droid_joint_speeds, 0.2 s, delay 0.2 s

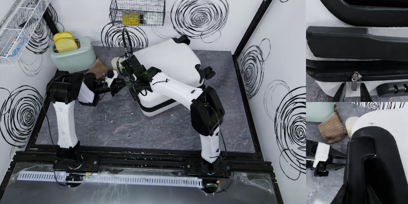R joints 50 112 95 -30 15 18, 376 68 195, 63 33 -71, 44 -90 -3, 29. L joints -5 130 49 71 61 9, 427 123 79, 40 -91 -8, -92 -40 1, 22. Camera -176 -43 894, 51 0 -86, 3 -100 2

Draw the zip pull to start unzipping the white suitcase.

[0.00, 0.00, 0.00, 0.00, 0.00, 0.00, 1.00, 0.00, -0.01, -0.01, -0.01, -0.01, -0.01, 0.89]
